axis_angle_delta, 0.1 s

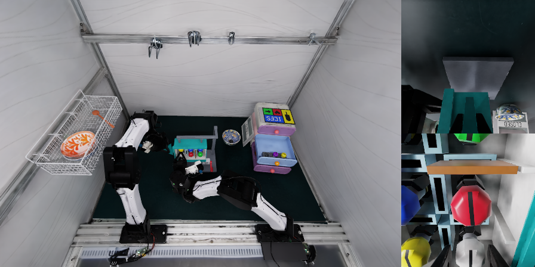R 341 154 126, 100 2 -2, -2 0 -100, 38. L 365 227 144, -2 -42 -91, 100 0 -2, 10. Camera -125 64 865, 64 -2 -76, -1 -100 1

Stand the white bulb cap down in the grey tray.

right position: 0.0 0.0 0.0; rotation: -0.84 0.42 0.34 0.1; gripper: 3.7
left gripper: 0.0
